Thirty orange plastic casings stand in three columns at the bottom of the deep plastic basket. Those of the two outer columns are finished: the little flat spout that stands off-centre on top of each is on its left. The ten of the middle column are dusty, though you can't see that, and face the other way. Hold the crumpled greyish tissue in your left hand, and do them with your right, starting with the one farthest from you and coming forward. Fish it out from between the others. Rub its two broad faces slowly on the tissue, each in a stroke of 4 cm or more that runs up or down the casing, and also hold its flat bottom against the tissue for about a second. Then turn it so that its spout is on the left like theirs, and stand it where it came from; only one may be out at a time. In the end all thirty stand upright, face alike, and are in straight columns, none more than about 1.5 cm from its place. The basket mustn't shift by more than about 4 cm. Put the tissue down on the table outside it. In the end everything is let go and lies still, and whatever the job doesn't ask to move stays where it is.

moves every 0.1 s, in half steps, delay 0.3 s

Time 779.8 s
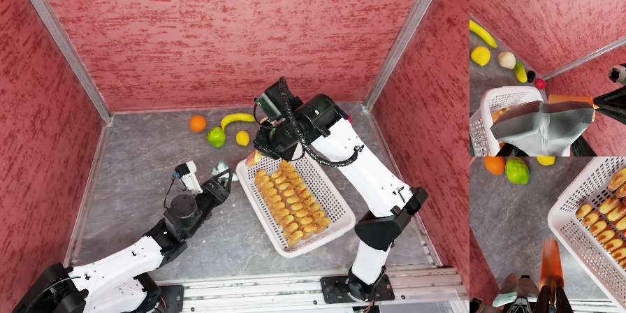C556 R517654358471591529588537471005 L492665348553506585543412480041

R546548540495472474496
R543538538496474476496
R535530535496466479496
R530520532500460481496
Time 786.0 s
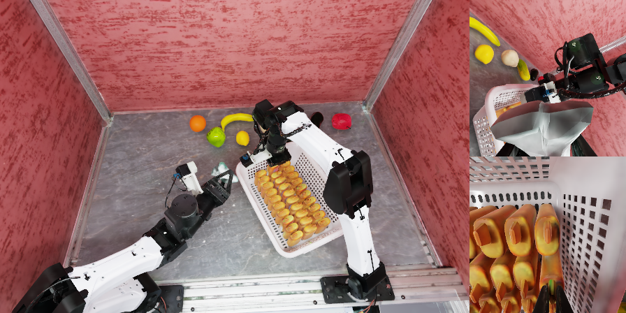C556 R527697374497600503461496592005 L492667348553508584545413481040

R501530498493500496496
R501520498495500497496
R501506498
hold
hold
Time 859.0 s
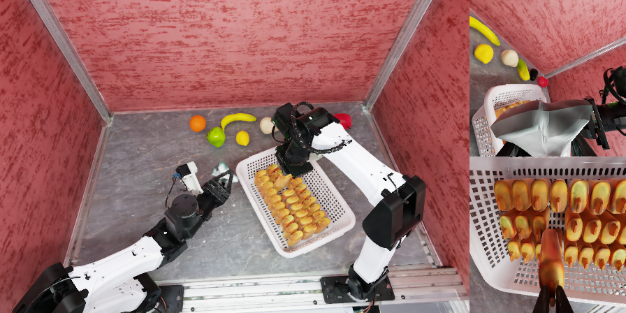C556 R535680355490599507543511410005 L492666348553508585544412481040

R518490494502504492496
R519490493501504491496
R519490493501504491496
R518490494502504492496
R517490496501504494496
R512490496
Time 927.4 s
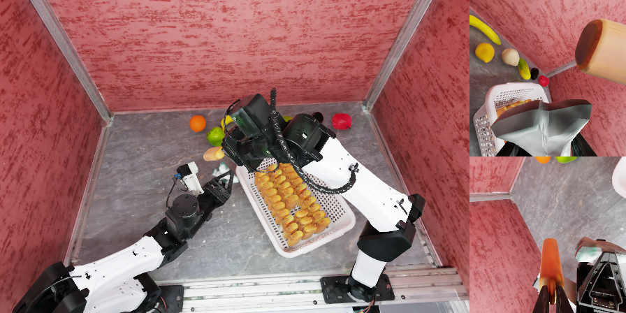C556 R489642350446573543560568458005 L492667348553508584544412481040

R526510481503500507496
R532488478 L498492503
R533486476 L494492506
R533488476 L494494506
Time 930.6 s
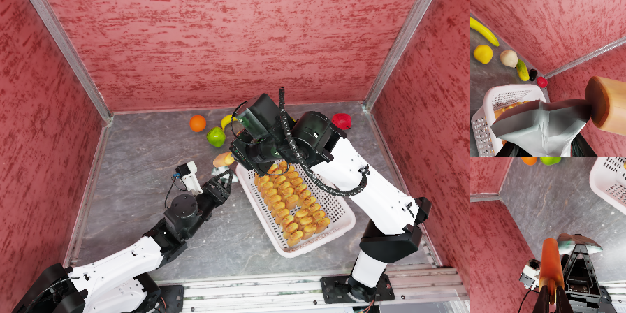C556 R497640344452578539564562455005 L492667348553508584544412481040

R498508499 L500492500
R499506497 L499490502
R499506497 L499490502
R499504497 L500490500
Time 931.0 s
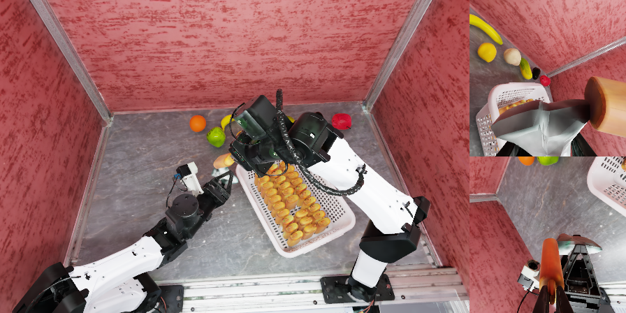C556 R497641344452579539564561455005 L492668348553510584545413482040

R501504498 L501488498
R501504498 L501488498
L500488500
R499502497 L500488500
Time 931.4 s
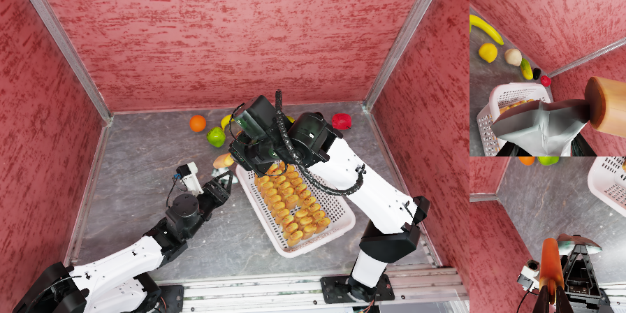C556 R497641345452579539565562455005 L492668348552510585546413482040

R499502497 L500488500
L501488498
L501490498
L501490498
L501490498
R517488492500502500496 L501490498
R532472487499502502496 L500490500
R561480481502492492496 L500492500
R588490472509482482496 L500494500
R588498472508482479496
R590514475508482475496 L496512502495498504490
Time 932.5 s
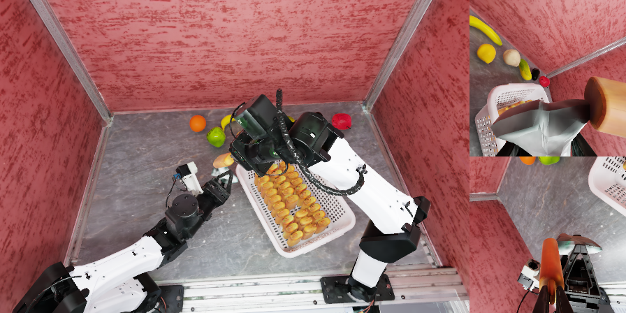C556 R497639344451578538565562456005 L492667348553508584544413480040

R589532477506480471496 L491518506492494505490
R590546480505478468496 L491522506492494505490
R586546482504478470496 L495518504493496503490
R581538486507476474496 L495516504493496503490
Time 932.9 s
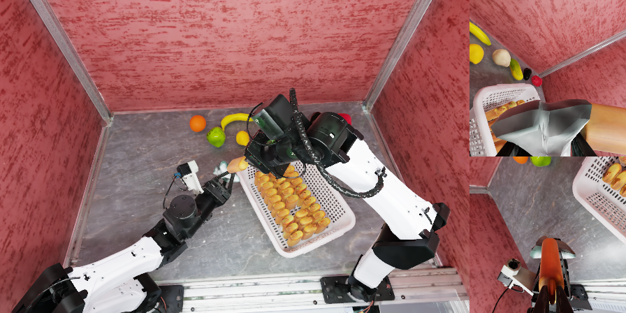C556 R509643341456583534575554463005 L493664347555505583542412477040

R580530488509476477496 L498518503493498503490
R580526488510476480496 L499518502493498503490
R580524488509474482496 L500516500493500503490
R577526489507474481496 L500516500493500503490
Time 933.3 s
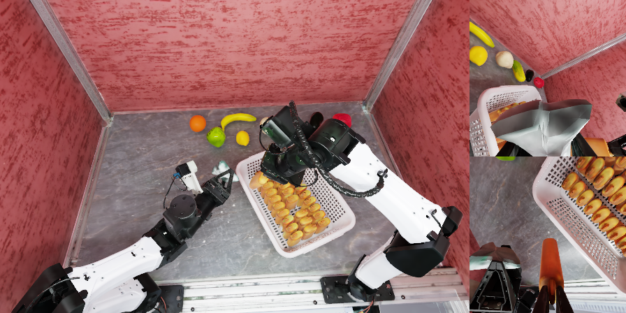C556 R521656339469592525588537470005 L492664348554505584543412478040

R576530490505472480496 L502512501
R575534489505470480496 L502508501
R575532489504470482496
R567526490506464483496
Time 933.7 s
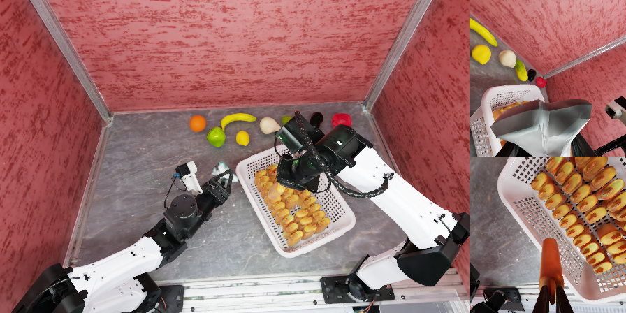C556 R532665337478596519594526480005 L492666348553507584544412480040

R558518493508460486496
R543506496509464489496
R527494498517432487496
R514484499524398487496
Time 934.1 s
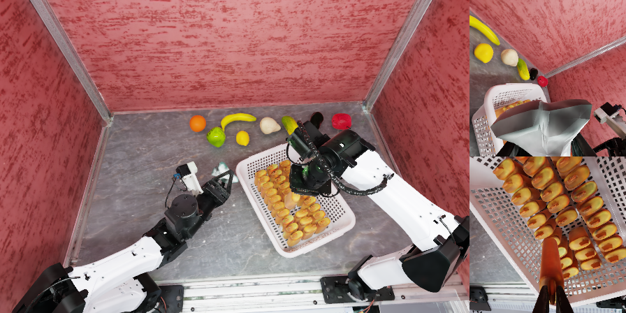C556 R542673335486598511599515494005 L492667348553508584544412481040

R512482500529370483496
R512482500530356481496
R512480500530350481496
R511480502533346480496
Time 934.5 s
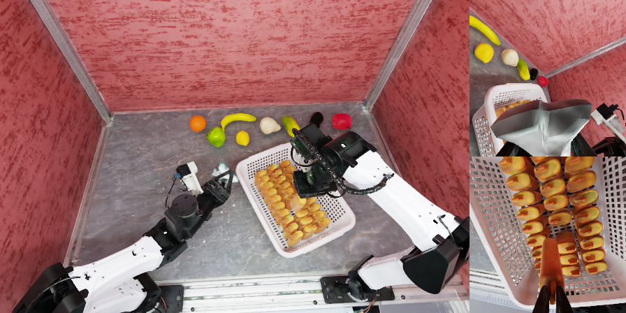C556 R544675335487599510594509534005 L492667348553508584544412481040

R511480502533346480496
R512480503533344480496
R512480503533344480496
R512480503534344479496
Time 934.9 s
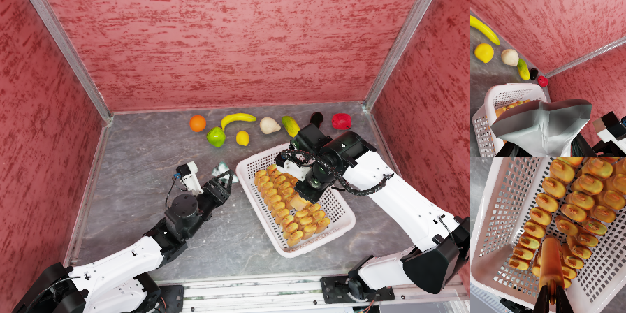C556 R544675335487599510546497589005 L492667348553508584544412481040

R510492506526388485496
R506502509520430491496
R505508510513466494496
R506504509511484497496
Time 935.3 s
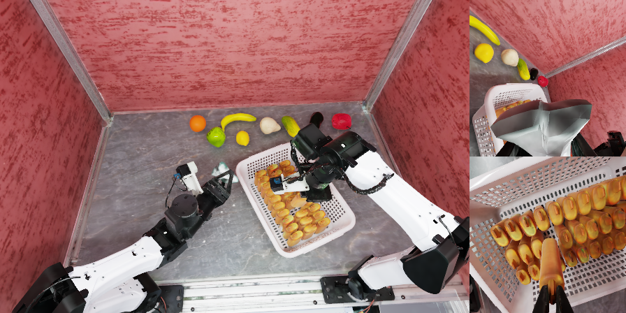C556 R544675335488599510476487596005 L492667348553508584544412481040

R506502509510494499496
R507504507507498497496
R507508507507500497496
R507508507505500496496
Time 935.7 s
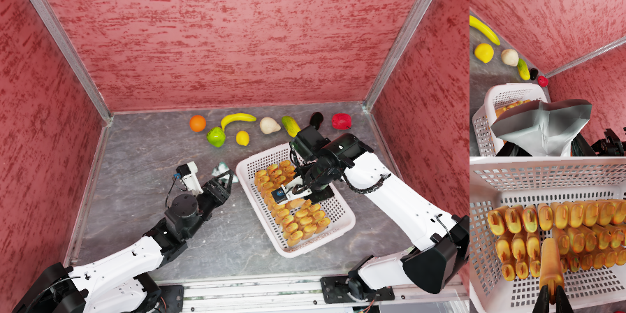C556 R544677335488599510461486591005 L492667348553508584544412481040

R509510505
R509506505505502496496
R509500505507502497496
R509494505507502497496
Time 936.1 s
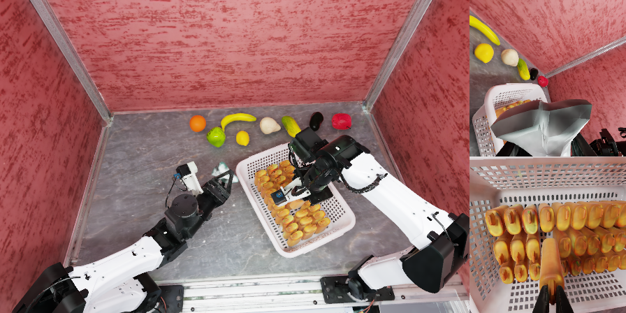C556 R544680335489599508460488591005 L492667348553508584544412481040

R509492505508502498496
R508492502506502499496
R508492502506502499496
R508492502506502499496
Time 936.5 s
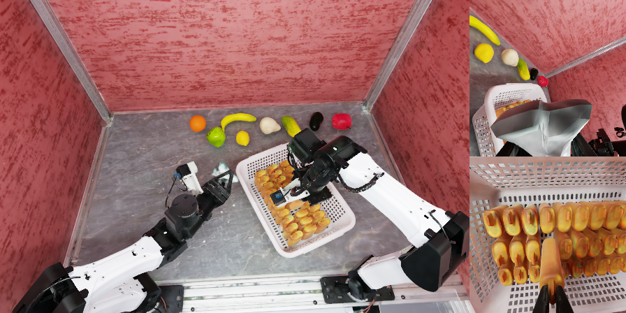C556 R544681335489599508460488591005 L492667348553508584544412481040

R506492501
R504492500
R503494499
R501496498
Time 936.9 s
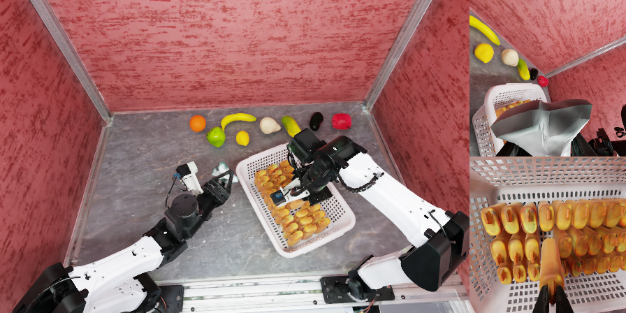C556 R544681336490599509460488591005 L492667348553508584544412481040

hold
hold
hold
R498512503497500498496
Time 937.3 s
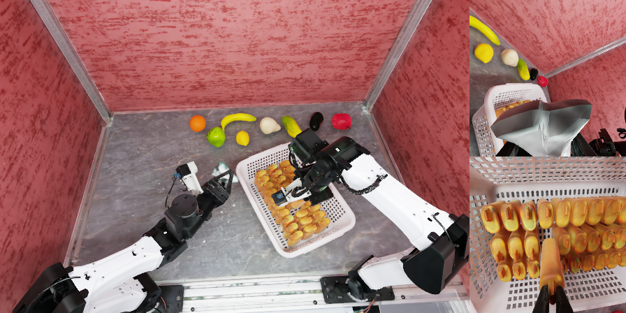C556 R545680336490599511460486591005 L492667348553508584544412481040

R496522507493500496496
R495536509488500493496
R494548510483500490496
R494558510484500488496
R494560510486500489496
R496562507491500492496
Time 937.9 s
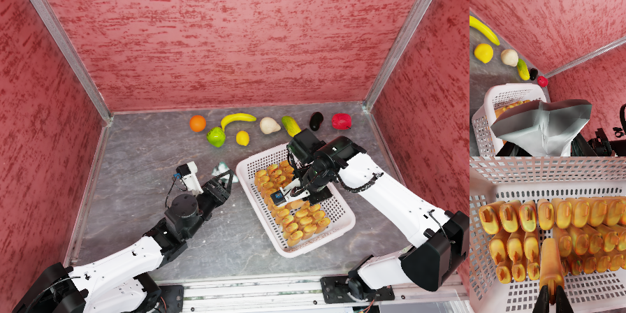C556 R544683337493599507460490591005 L492667348553508584544412481040

R495558504494500494496
R495544504
R494538506
R494534506
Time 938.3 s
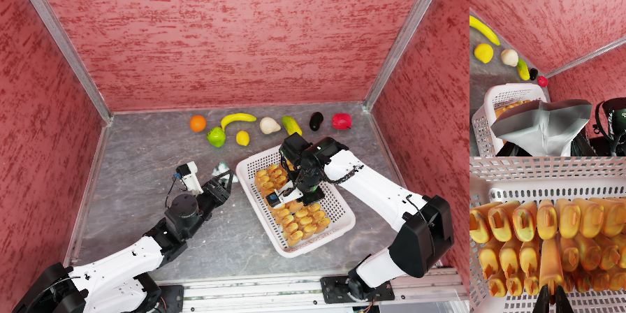C556 R544692337497600502460497592005 L492667348553508584544412481040

R497536501498502496496
R497532501
R497528501
R497528498
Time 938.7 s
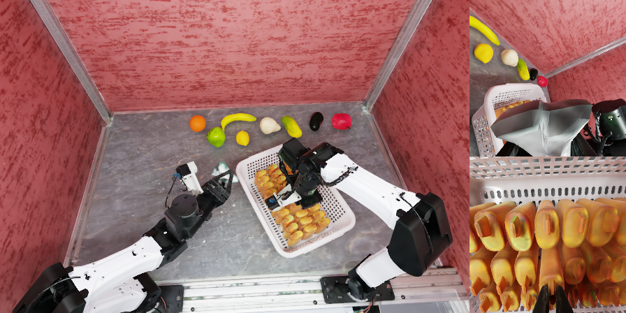C556 R544697338497600503460496592005 L492667348553508584544412481040

R498528496496500495496
R496520500
R493512503497500498496
R494510501
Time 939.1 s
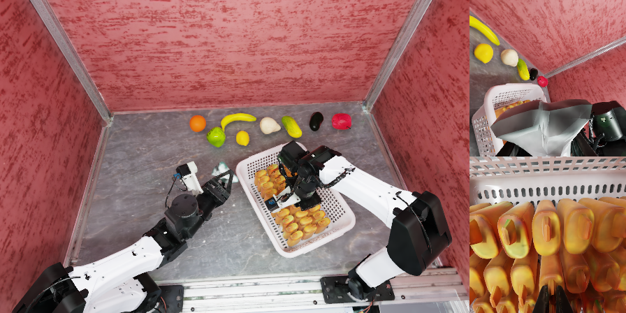C556 R544700338498600503461496592005 L492667348553508584544412481040

R494506501
R494506499
R497506498
R497506498
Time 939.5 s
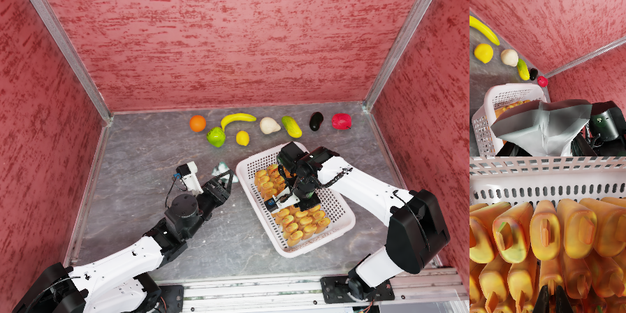C556 R544701338498600503461496592005 L492667348553508584544412481040

R497506498
R497506498
R496504500
R496500500
R496500500
R496500500
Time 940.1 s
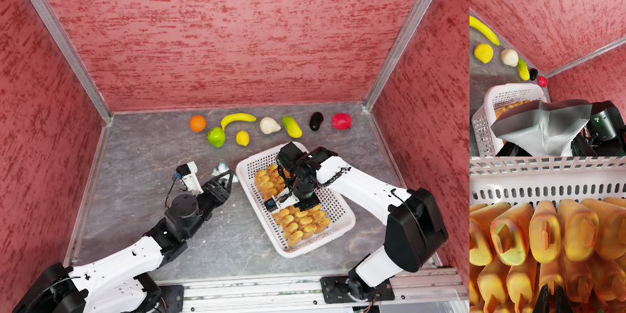C556 R544701338499600502461498592005 L492667348553508584544412481040

hold
hold
hold
hold
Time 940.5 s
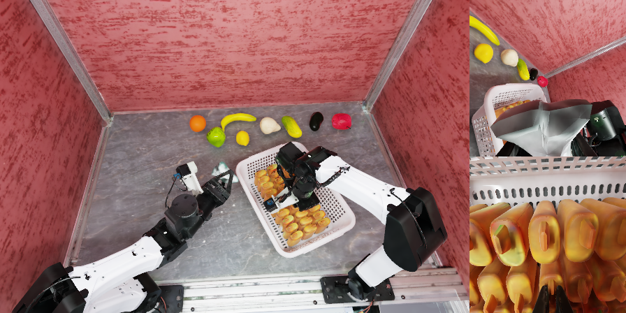C556 R544701338499600502461498592005 L492667348553508584544412481040

R498500499500500500515
R498500499502500501515
R498500499500500500511
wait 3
R504480498
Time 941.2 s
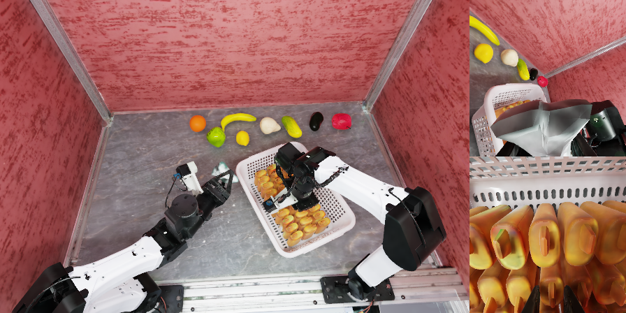C556 R543702338499600501461498592018 L492667348553508584544412481040

R505462496502500501500
R513444489505500503500
R521436485507500504500
R538454472
R545476469502498501500
R540496473
R531520477493496496500
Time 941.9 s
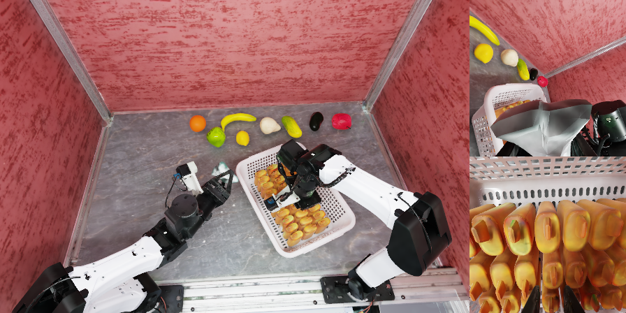C556 R544694337497600504461495592018 L492667348553508584544412481040

R518528485491496495500
R512528491493496496500
R508526498495496497500
R507526500
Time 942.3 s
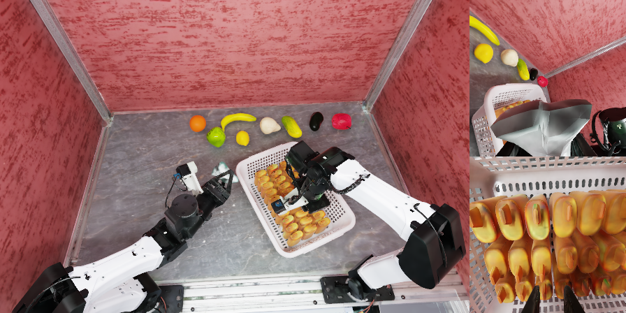C556 R548695334498600503461496592018 L492667348553508584544412481040

R508526498
R509526496497498498500
R509526496
R509522496
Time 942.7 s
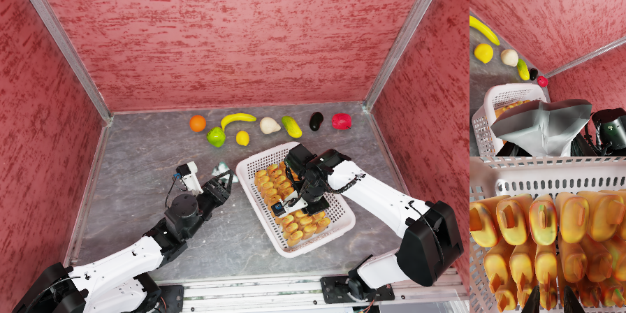C556 R548698333498600501461498592018 L492667348553508584544412481040

R508516498
R508510498
R508508498
R508508498
